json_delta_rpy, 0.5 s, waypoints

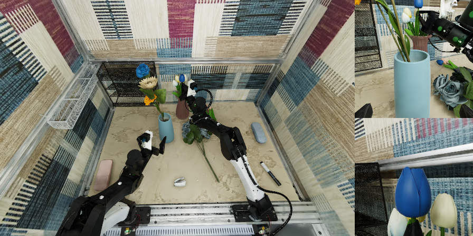R 635 27 288, 82 42 39, 48 -87 -9, 2. L 329 172 202, 92 -39 -1, -39 -92 0, 90. Camera -85 59 870, 62 0 -78, -2 -100 -2

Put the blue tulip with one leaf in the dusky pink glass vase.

{"right": {"position": {"x": -3.6, "y": -2.6, "z": 3.8}, "rotation": {"roll": 1.8, "pitch": -1.5, "yaw": 0.0}, "grip": 0.00}, "left": {"grip": 1.00}}
